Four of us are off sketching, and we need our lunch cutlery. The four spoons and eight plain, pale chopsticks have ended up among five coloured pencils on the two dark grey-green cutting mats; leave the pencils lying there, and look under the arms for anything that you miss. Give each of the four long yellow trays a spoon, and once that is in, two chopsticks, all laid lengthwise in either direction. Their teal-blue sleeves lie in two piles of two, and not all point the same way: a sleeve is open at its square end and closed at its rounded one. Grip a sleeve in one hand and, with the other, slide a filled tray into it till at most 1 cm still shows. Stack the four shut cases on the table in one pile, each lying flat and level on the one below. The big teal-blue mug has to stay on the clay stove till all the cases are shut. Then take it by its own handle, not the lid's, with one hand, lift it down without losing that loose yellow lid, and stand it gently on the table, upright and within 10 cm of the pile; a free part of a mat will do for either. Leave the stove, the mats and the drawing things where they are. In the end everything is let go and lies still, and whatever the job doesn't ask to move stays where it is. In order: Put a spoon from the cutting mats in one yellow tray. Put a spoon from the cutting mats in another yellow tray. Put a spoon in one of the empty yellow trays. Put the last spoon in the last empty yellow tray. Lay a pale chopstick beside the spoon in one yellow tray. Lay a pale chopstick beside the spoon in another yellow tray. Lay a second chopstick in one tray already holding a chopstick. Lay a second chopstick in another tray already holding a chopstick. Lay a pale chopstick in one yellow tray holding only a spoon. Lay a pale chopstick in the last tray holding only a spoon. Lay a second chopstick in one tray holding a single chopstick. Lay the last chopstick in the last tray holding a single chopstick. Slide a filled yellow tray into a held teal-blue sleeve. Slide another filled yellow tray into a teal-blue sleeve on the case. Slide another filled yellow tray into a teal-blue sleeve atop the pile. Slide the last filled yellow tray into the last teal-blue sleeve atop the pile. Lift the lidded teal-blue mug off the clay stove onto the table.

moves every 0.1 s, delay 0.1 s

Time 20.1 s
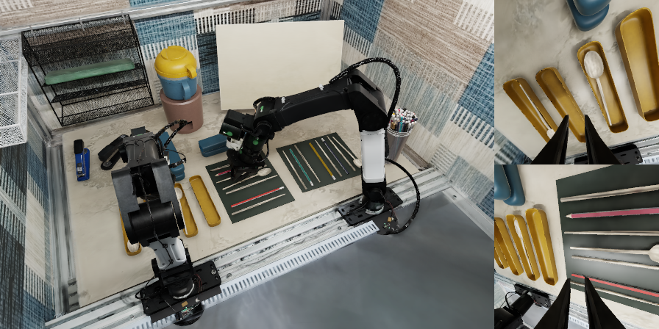C547 R498694414468595495587532539021 L443694394497599513600504493022

R540496519504499496500 L514498509500505502500
R541496519504499496500 L513500508500505502500
R543497519504498496500 L515499509500506502500
R552500521504499494500 L519498511500508502500
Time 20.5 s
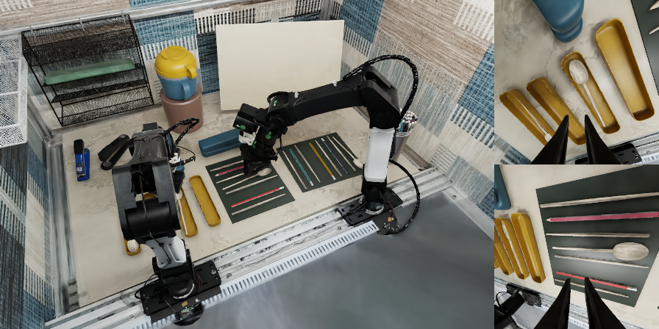C547 R508693420470595497587529539021 L449694396498599513599504484022

R543498518503499495500 L514498510500506502500
R543498517504498495500 L514499510500506502500
R545500516504498494500 L516499510500506502500
R553501518504498493500 L521499512500508502500
